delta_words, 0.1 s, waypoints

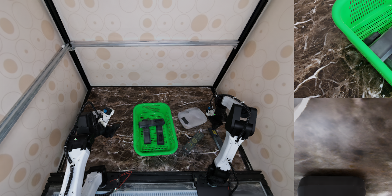R 481 845 447, 3 96 -27, 98 2 18, 6. L -185 658 374, 45 57 68, 83 0 -55, 72. Camera 881, 1 76 65, 100 -1 0

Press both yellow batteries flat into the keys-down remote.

R right 1 up 5 close 1 L right 1 tipaway 0 open 1
